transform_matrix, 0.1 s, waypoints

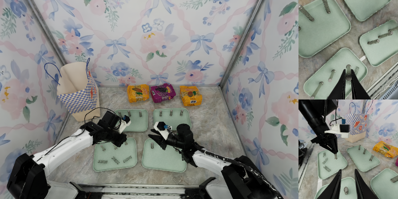R 267 -56 166, 44 87 -21, 89 -45 0, 31. L 266 96 118, 25 -37 -89, -61 -78 15, 12. Camera -103 -56 878, 64 1 -76, -3 -100 -3
right matrix: 0.092 0.894 0.439 0.267 0.188 -0.448 0.874 -0.056 0.978 0.002 -0.209 0.166; gripper: 0.031
left matrix: 0.753 -0.606 0.254 0.266 -0.503 -0.781 -0.371 0.096 0.423 0.151 -0.893 0.118; gripper: 0.012

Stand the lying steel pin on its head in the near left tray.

right matrix: 0.131 0.894 0.428 0.261 0.206 -0.447 0.870 -0.060 0.970 -0.026 -0.243 0.153
left matrix: 0.713 -0.617 0.332 0.269 -0.512 -0.782 -0.355 0.094 0.479 0.083 -0.874 0.103; gripper: 0.000
